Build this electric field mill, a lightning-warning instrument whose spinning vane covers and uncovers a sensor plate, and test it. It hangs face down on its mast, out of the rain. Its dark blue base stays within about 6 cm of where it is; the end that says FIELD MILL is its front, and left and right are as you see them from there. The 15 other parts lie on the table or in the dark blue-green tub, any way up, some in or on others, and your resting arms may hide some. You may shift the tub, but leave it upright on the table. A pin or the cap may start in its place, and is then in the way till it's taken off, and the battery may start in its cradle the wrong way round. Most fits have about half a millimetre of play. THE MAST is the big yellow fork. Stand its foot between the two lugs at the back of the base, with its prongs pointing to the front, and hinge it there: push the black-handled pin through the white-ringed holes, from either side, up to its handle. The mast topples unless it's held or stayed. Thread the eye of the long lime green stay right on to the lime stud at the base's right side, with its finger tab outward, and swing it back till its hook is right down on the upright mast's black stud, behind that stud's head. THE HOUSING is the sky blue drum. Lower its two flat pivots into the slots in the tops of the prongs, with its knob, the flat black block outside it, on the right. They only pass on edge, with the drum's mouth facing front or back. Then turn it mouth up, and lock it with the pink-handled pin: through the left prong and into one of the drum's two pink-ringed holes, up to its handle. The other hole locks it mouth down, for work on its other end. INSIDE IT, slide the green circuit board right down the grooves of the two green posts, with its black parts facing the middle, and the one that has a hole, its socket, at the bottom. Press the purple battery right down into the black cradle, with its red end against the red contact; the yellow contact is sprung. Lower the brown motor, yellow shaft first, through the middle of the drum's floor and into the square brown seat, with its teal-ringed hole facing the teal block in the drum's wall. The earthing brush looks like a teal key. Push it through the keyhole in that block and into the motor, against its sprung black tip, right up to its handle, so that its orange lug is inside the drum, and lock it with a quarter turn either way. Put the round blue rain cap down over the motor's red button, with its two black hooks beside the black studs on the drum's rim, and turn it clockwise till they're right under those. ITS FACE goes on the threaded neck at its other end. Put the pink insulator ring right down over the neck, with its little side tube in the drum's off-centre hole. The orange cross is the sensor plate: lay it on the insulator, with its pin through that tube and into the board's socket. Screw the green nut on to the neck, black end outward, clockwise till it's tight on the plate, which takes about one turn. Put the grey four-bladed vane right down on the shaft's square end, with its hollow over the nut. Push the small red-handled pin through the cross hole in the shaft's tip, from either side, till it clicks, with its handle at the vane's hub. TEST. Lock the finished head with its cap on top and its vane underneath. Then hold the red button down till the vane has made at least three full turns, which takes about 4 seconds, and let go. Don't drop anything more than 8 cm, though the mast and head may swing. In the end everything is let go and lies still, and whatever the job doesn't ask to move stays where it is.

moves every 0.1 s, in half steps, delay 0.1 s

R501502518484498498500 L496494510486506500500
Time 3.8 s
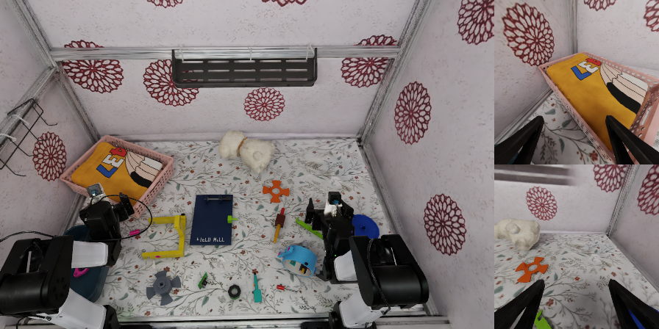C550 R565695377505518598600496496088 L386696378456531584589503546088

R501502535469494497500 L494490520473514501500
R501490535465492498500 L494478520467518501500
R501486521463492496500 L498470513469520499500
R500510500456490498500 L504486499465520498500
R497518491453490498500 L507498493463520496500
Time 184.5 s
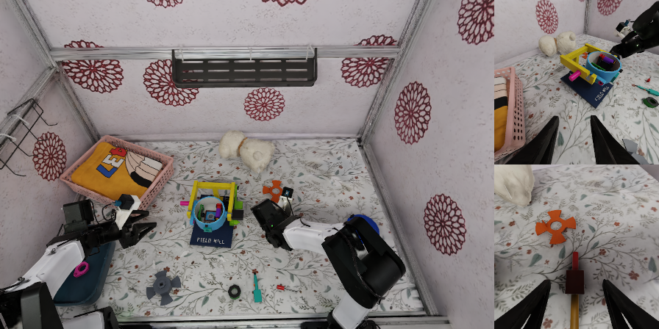C550 R532712371521570568595501469071 L429688354571543556562498422044

L509484492511508495500
L507486493510506496500
L504490496507504496500
L501494499
hold
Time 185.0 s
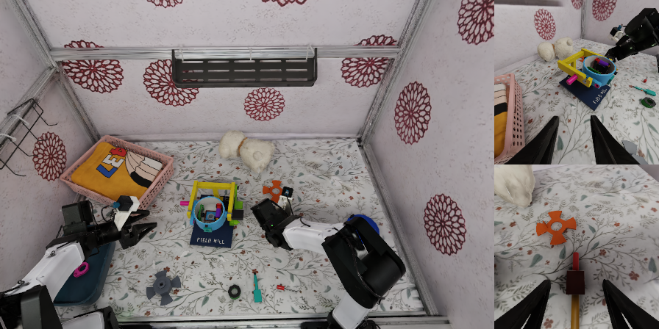C550 R532712371521570568595501469071 L430686353574538555560500420044

hold
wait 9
R500516506
R500530508
R501534510
R500536508
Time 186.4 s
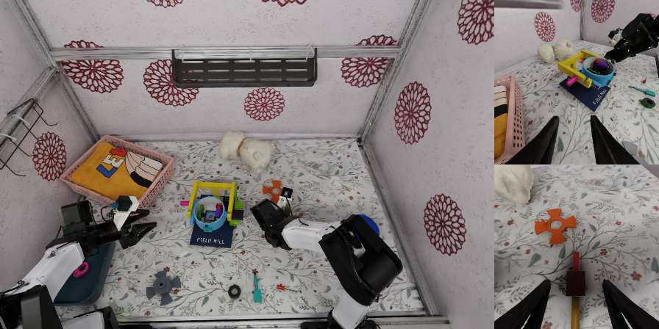C550 R531715372522570568595500469071 L430686353574537555559501420044

R501532507
R504532504
R508534500
R507532499
R509530497
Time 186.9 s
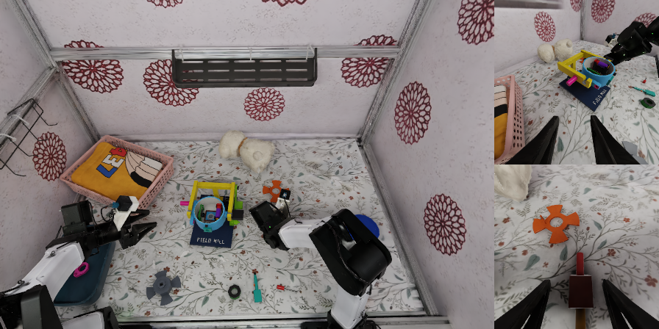C550 R531719374521570569595502469071 L430686353574538555559501420044

R510530496
R511530495
R511524495
R510520493
R507514493499498499469
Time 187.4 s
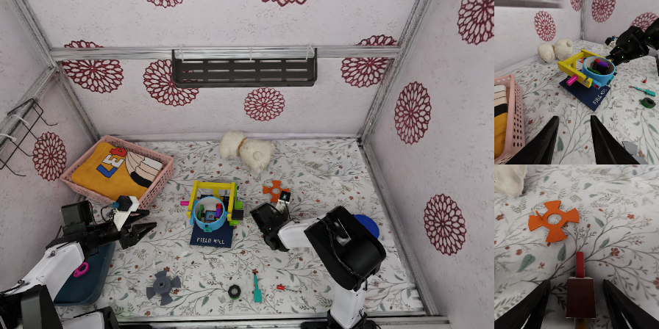C550 R531721374521569569595502469071 L430686353574538555560500420044

R509514492499498499469
R510516490497498497483
R510516490
R507512493
R503508497
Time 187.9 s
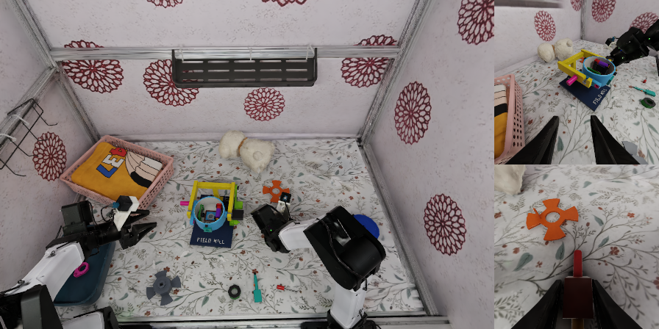C550 R532723373521570569595501470041 L430686353574538555560500420044

R501502499500500500477
R501502499500500500477
R501502499499500501488
R501502499499500501489
R501502499499500501489
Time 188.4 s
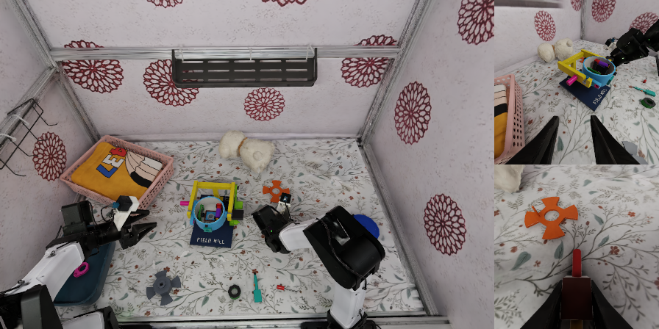C550 R532723374520570569595502470030 L430686353574538555560500420044

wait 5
R499472499
R496442498498498504490
R494436497
R473424512504492518490
R451424527508486534490
R437424533512478544490
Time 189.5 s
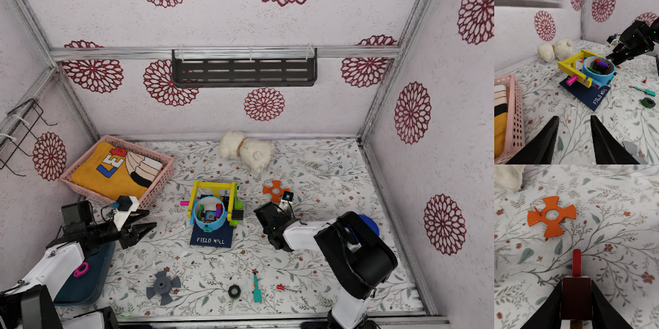C550 R531719371514574565596506472030 L430686353574538555560500420044

R429422535515474550490
R420414535520468553490
R416410534523466553490
R417402529526462553490
R419396525527462551490
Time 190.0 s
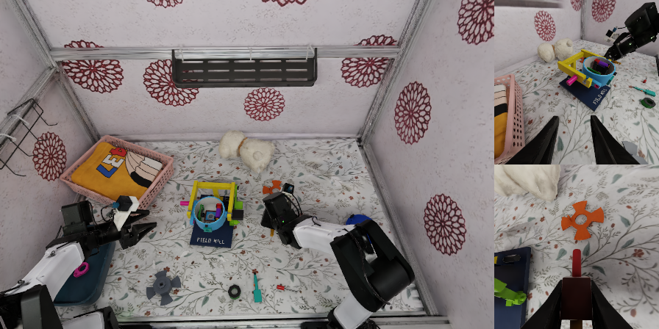C550 R521711374483573566593534487030 L430686353574538555560500420044

R425388520531460550490
R428380517534460547490
R432374513539458546490
R436370511543458545490
R439372506546458542490
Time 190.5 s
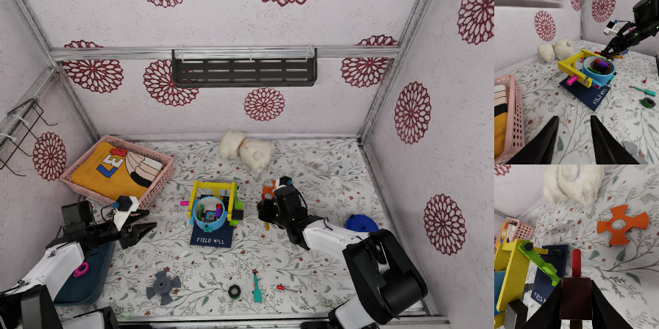C550 R513700375453559566582557509030 L430686353574538555560500420044

R441372502549456542490
R444378496552456539490 L521486510494510500494
R449380493553454538490 L542472521486522500494
R455390485554454534490 L560456534482530498500
R459400481556454532490 L569446537482536498500
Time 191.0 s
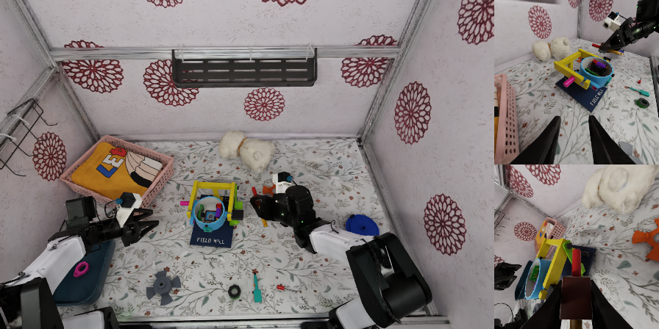C550 R506689373428536560564569535030 L435683356579540547553495415039

R466418482548464524490 L552462519484526498500
R471430478545466521490 L558470508480526500500
R475430471548464521490 L566468503477530497500
R481436477544470516490 L561468506482526498500
R484440469545468515490 L565468504482528498500
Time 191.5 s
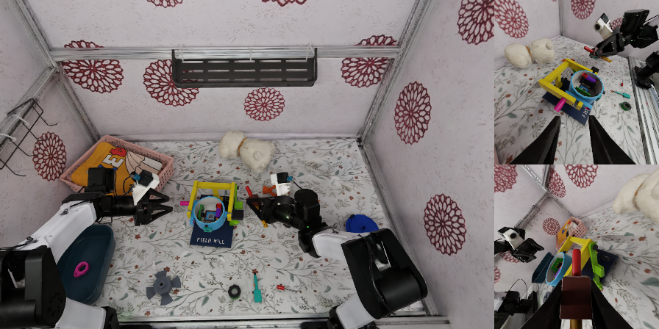C550 R503685368415519549547568556030 L446677363585545527537485408039

R485438462548466515490 L571468496479530498500
R488444464544470514490 L564470497482528498500
R491450459544470514490 L569470492480528497500
R494452453546468514490 L574472485477530497500
R495456460544472511490 L568472484480528497500
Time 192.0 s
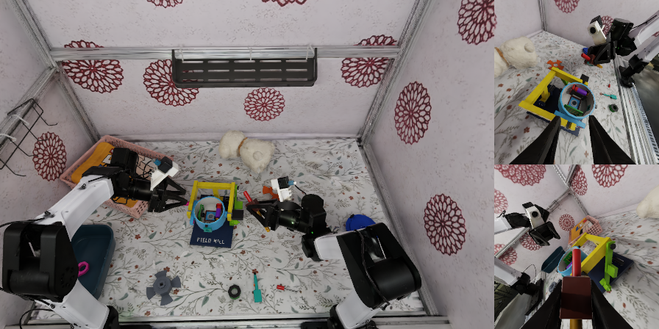C550 R503682362407507536532562572030 L458673364588548507522474406039

R497458456542474509490 L575472480480530497500
R500458453544474508490 L575472475477530497500
R499464456539476506490 L570472477480526497500
R502476465534480506490 L577474470480528497500
R503482469530484505490 L577476465479528498500
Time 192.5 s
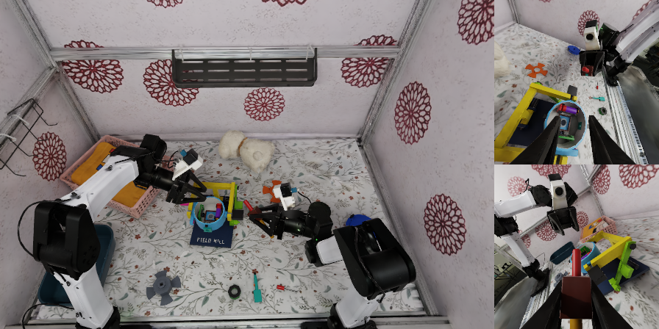C550 R504681354403500523519552583030 L472670364586549487506466406039

R503486475525488503490 L571476468480526497500
R500480483523492503490 L573482472485524495500
R497476491521494502490 L564484477487520495500
R497478497517496503490 L560484484492516494500
R497480500516498502490 L555484486494514494500
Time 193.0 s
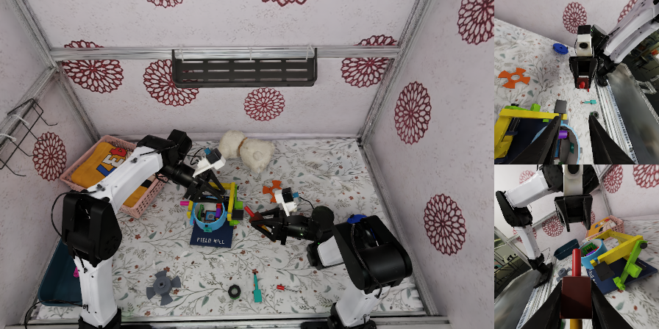C550 R505681350402498517514548586030 L486668361583549472493461408039

R496480501514500503490 L538486485494510494500
R497480503514500503490 L531488484492508494500
R497482503511500503490 L524494479490506496500
R497486503510500502490 L524496479490506496500
R497490503507500502490 L523496478490504496500
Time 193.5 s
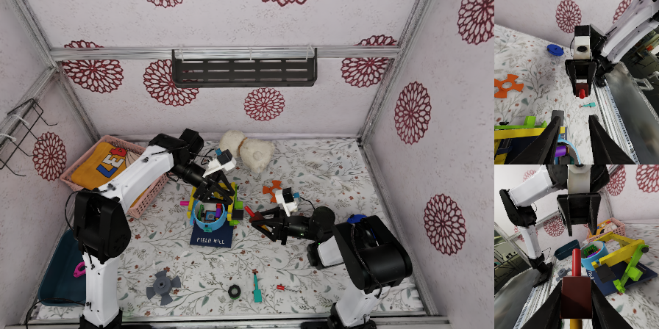C550 R505680350401497517513544589030 L491668360581549469488461409039

R497492503 L524498479490504496500
R498492504 L522500479490504496500
R498496504 L523498478492504497500
R500498506 L519496482493504496500
L514494486493502496500
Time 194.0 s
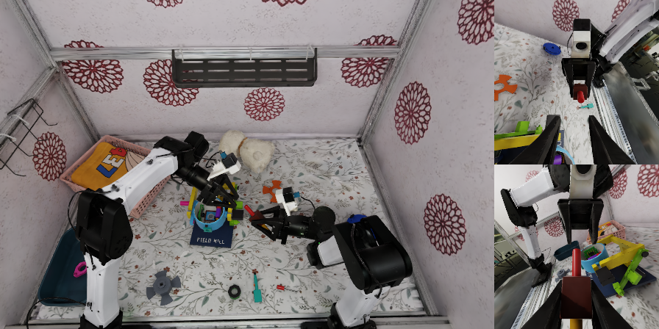C550 R505679350401496517513542590030 L493670357581549466487458410039

L512490489494502494500
L509490489494502494500
L509490489494502494500
L509490489494502494500
L507490490496502496500
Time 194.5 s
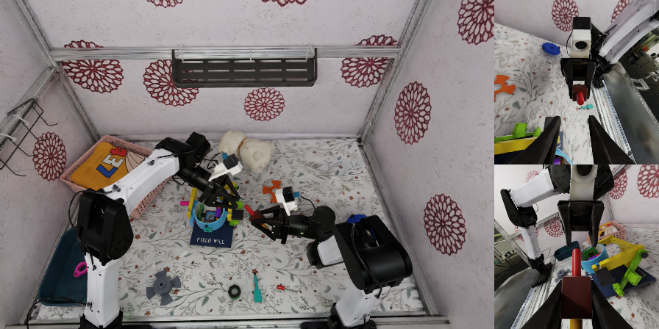C550 R505678350401496517513542590030 L494670357581547466487458410039

L506490492
L503494494
L500494497
L499496499
hold
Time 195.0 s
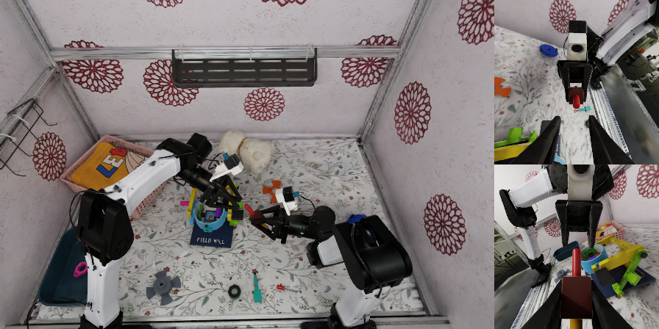C550 R505678351402496517514542590030 L495669356581546464486456411039

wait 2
L513504496501498499500
L524508491502496496500
L526506492503496494500
L528496498507496493500
L527490505509496492500
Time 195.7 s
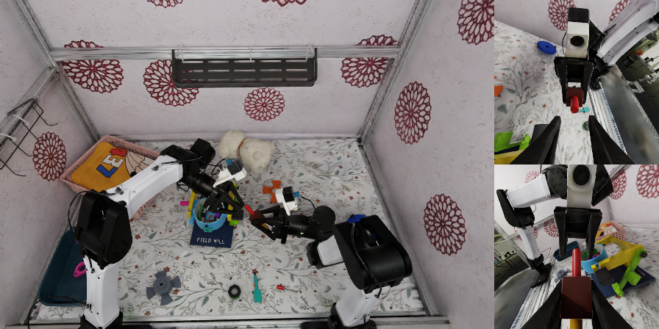C550 R505679351402496517514542590030 L498672353582545464487453412039

L523492503507496493500
L517492503506496494500
L517492503507498496500
L517492503507498496500
L516492502507500496500
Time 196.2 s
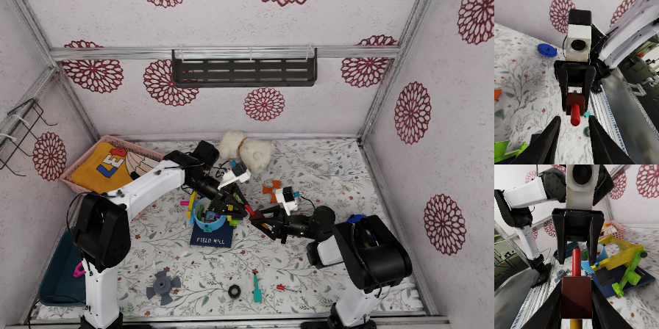C550 R505679351402496517514542590030 L501673353583544465487454412039

L513496499506500497500
L511496500506500497500
L508496500506498497500
L506494503507498499500
L504492504507498499483
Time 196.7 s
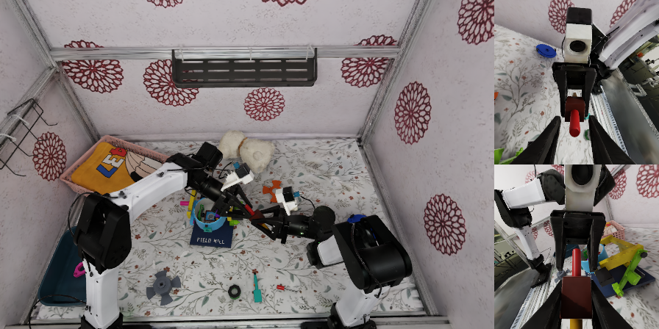C550 R505679351402496517514542590030 L503674352583544465487453412039

L503488506509500497483
L503490506509500497491
L503490506509500497500
L503490506507500499500
L501492504507500499500
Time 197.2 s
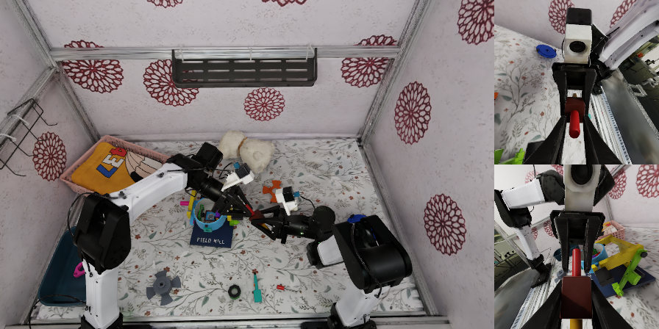C550 R505679351402496517514542589030 L503674352583543465487455412023

L501494504506500500477
L501496504506500500477
L500496503503500500489
L501496501503500500489
L501496501501500499489
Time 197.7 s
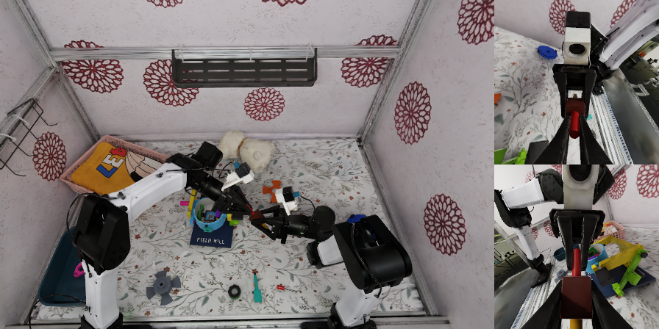C550 R505679351402496517514542590030 L503673352583544466487456411011

hold
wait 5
R500500500500500500515
R500500500500500500515
R500500500500500500511
hold
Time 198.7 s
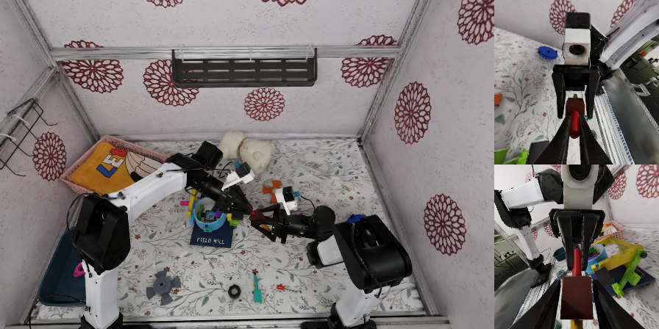C550 R505679351402496517514542590043 L503673353583544467487457411011

hold
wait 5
R520502495499498499500
R540504490
R567504489494502497500
R582502485494504497500
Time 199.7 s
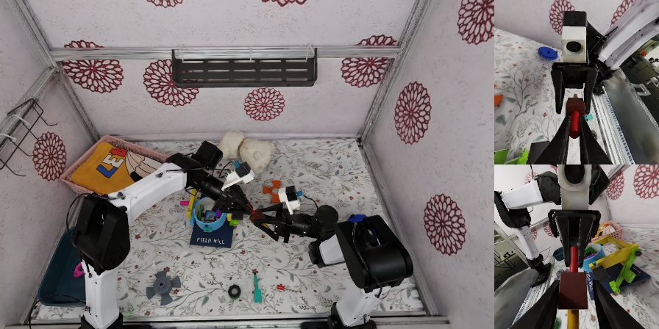C550 R510679352402496519515543589043 L503673353583544467487457410011

R572498483496502496500
R547492502502512490500 L499500496
R518486516507520485500
R504492518513524473500
R504506530513530465500
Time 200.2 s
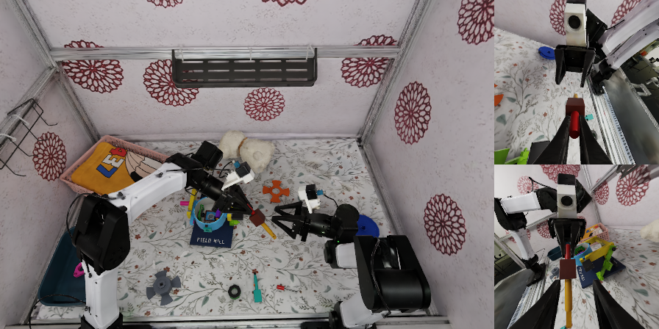C550 R520674354405500530528537589044 L503673353583544467487457411011

R504528521508530456500 L494494497497494511490
R508544509504528452500 L490488496494486523490
R513548493503524448500 L485480493491478534490
R517544483505520445500 L479478492491474539490
R517520483515516449500 L470482492489468546490
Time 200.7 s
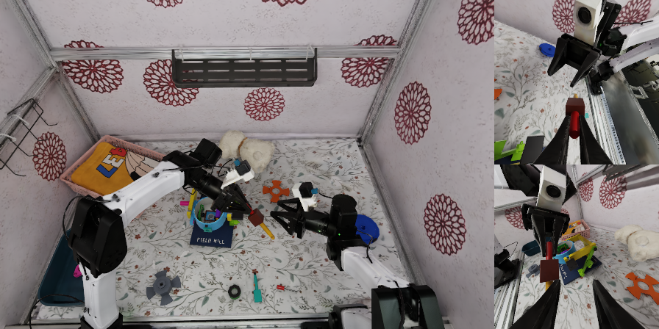C550 R521676356414520547551519584044 L502668351581550470496453412011

R516500488524516452500 L463490491486464549490
R490516498521508464500 L455496491486460552490
R466534508515502472500 L451496489486460555490
R452562513500498480500 L445494492488458553490
R453572515496496487500 L442492492492456552490
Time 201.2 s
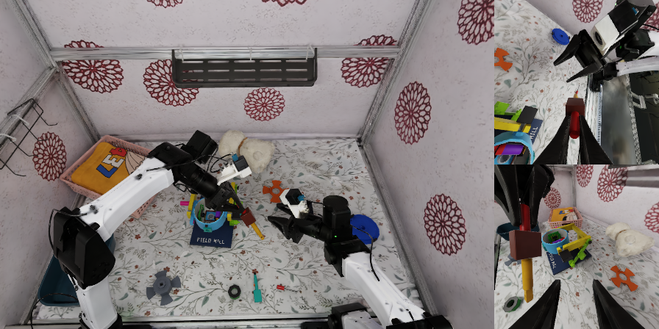C550 R517681355421535551555502584044 L496661347572567480525449418011

R471546511499498493500 L452506496493466542490
R487520507 L451504498496464540490
R497496503508502500500 L452502502496462540490
R496492498507500502500 L448500506501458541490
R496496496 L445492509503456541490
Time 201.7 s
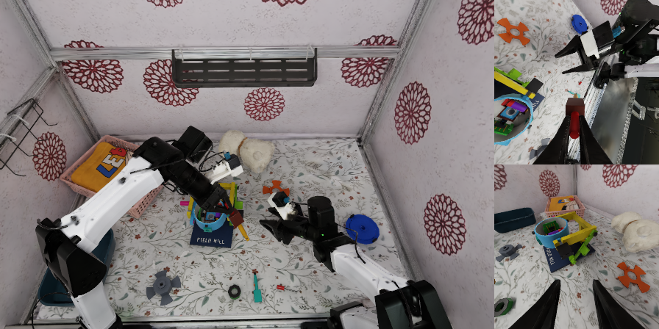C550 R514687358423539551555501583044 L489657344560580490550453427011

R496498493 L444496517505454540490
R497498494 L446502524505450540490
R497498494 L448512533506450541490
R497496497 L451516539508448540490
R497496497 L455516546509448538490
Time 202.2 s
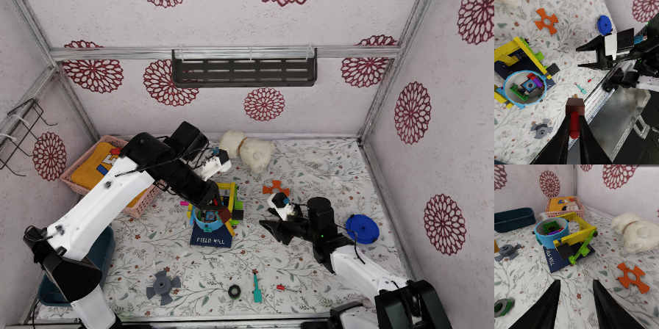C550 R514687357423538551555500584044 L482653345546589504573465442011

L458520554511446537490
L461524560513446537490
L465532564512446538490
L465536567513446537490
L465532570515444536490
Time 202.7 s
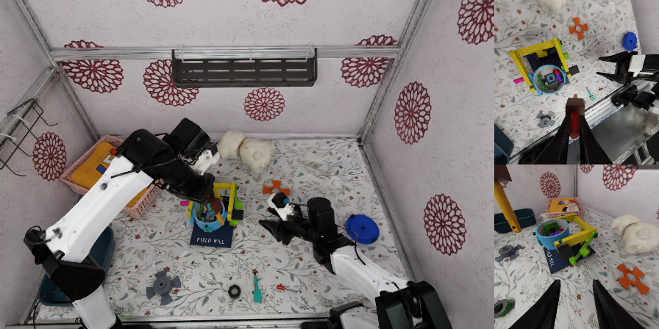C550 R513686357423537551555500584044 L478651350531593519590478463011

L465526570519444532490
L469520574523444530490
L479524573526452525490
L489530575528458520490
L489546561521468519490
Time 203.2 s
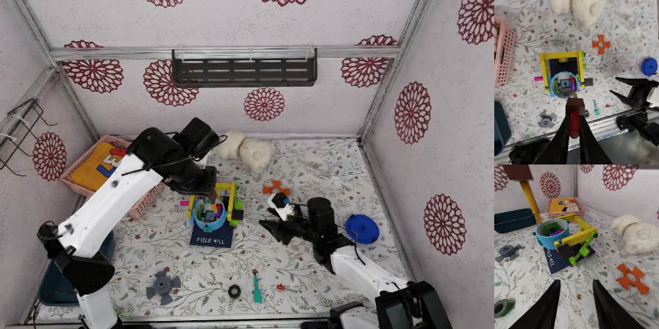C550 R513686357422537551555500584044 L476652357516593533598488485011

L488560548514476517490
L485560536511484517490
L484546529511488514490
L485520528515490510490
L484510527515492510490
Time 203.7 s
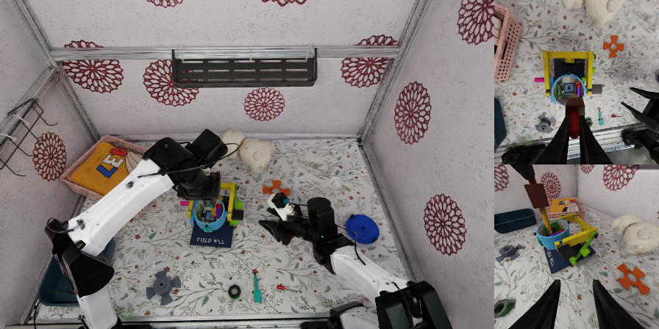C550 R513686357422537551555500584044 L475661359510594533599492492011

L484520527512492513490
L481528524511492514490
L481530521510492516490
L484528521508492514490
L484524518508492514490
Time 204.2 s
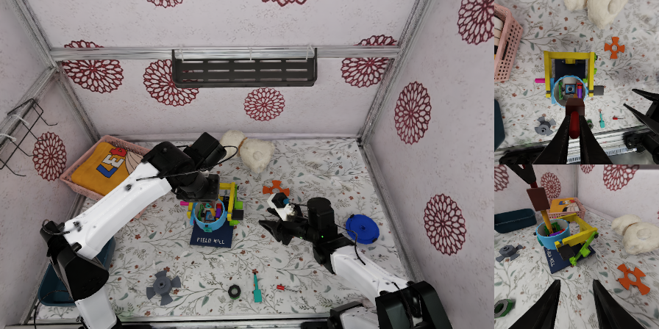C550 R513686357422537551555500584044 L474664360509594534599493492011

L484520518508492514490
L484518518508494514490
L483514517510494513490
L484514518510494513490
L483512517510494513490
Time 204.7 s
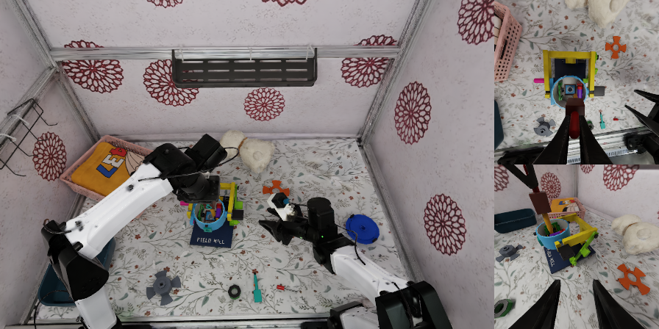C550 R513686357422537551555500584043 L475665360509594534599493493011

L483510517508494514490
L484508518508494511490
L486504517507494510490
L488506514505496509490
L493506510503496506490
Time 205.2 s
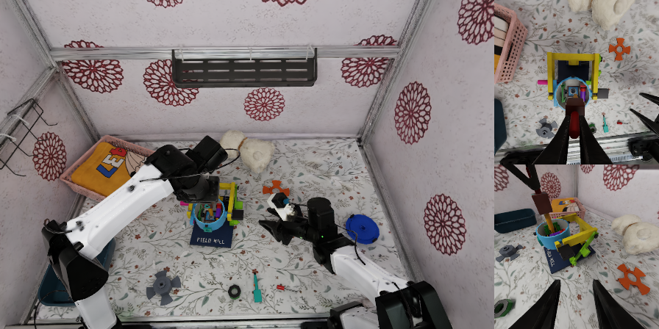C550 R513686357422537551555500584043 L473665361505593537600497494011

L497506506
L500506503
L501506501
L501506501
L501506501
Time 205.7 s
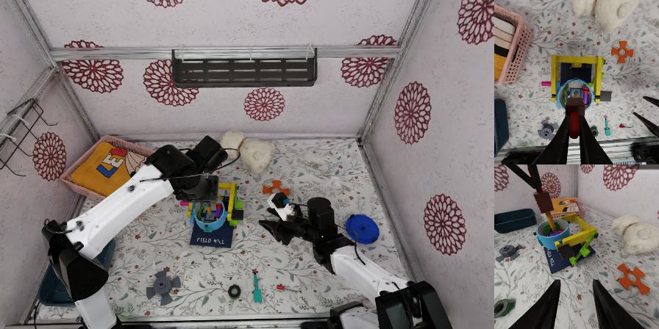C550 R513686357422537551555500584043 L472665362503592538600499495011

L503506500
hold
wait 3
L499504501
L497510503
L497512503
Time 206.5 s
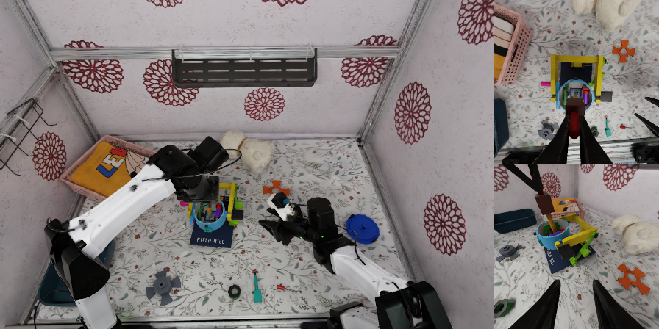C550 R513686357422537551555500584043 L472667362502593538600499495011

L500516500
L501514501
L501508501
L500504500
L500500500
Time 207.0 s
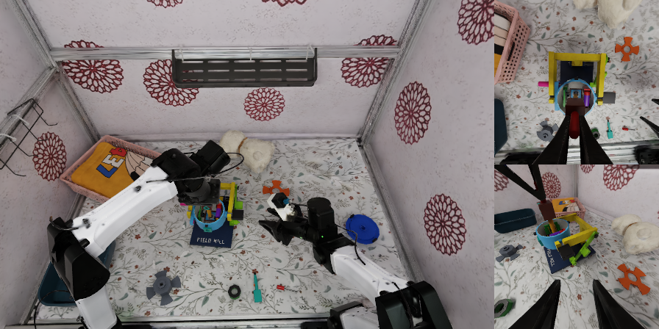C550 R513687357422537551555500584043 L473670362502593537600500495011

L499502499
L499500499
L501498501
L504496504
L504500504
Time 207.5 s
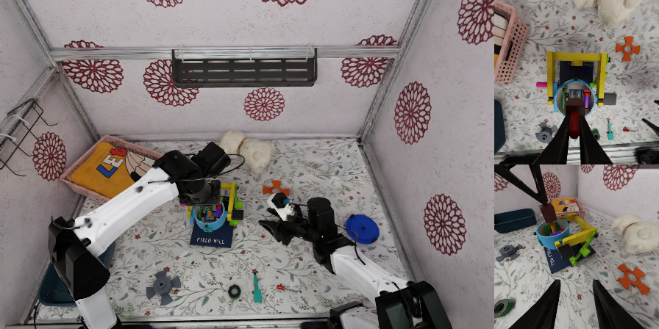C550 R513687357422537551555500584043 L473672362502593537600500495011

L503506506
L503510506
L503514506
L503514506
L501512504
L501510504
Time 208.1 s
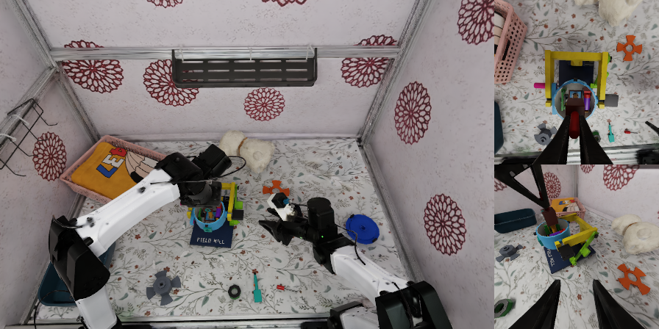C550 R513687357422537551555500584043 L473675363501593536600500495011

L501510504
L501506504
L501508504
L501508504
L501506504
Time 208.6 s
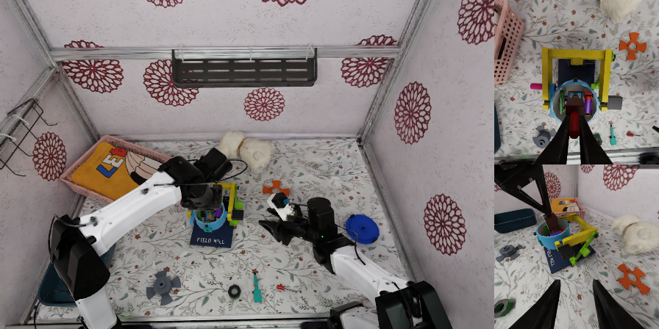C550 R513687357422537551555500584043 L473678363501593536600501495011

L501504504504502496490
L501504504504502496490
L501502504504502496490
L501500504504502496490
L501502504504502496490
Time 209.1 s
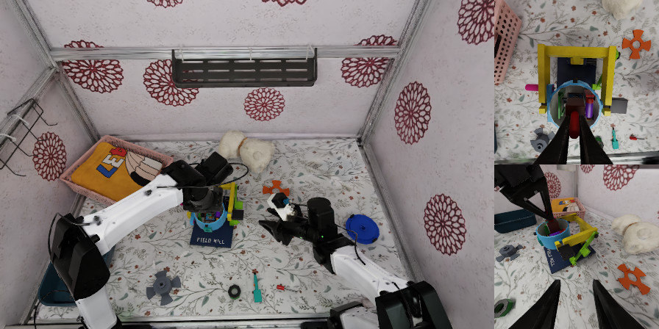C550 R513687357422537551555500584043 L473681363501593536600501495011

L501502504504502496490
L501502504504502496490
L501502504504502496490
L501502504504502496490
L500502503504502496490
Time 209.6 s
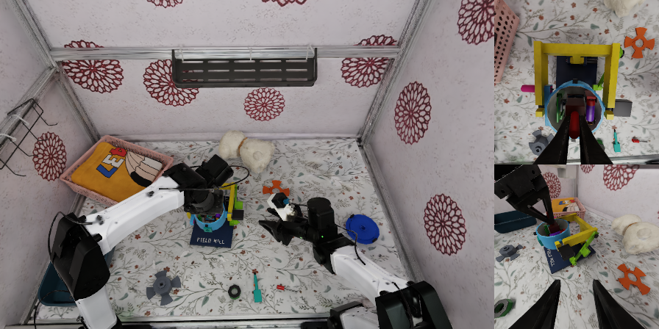C550 R513687357422537551555500584043 L473685363500593536600501495011

L499502501504502496490
L496504498504502496490
L497498500504502496490
L496490498504502496490
L497488500504502496490
